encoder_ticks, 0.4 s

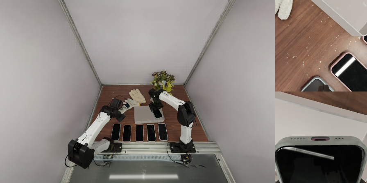R joints 31 114 96 -73 0 15, 317 -106 96, -3 -2 -100, 31 -95 1, 75. L joints -20 64 55 -61 8 25, 216 201 152, 26 -24 -93, -72 -69 -2, 0. Camera -132 59 893, 65 1 -76, 0 -100 -1
2406,3346,3139,1213,2053,2214,75,1816,2780,2673,1355,2142,2332,0

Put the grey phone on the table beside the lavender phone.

2389,3281,3126,1171,2043,2654,56,1817,2786,2652,1357,2141,2320,0
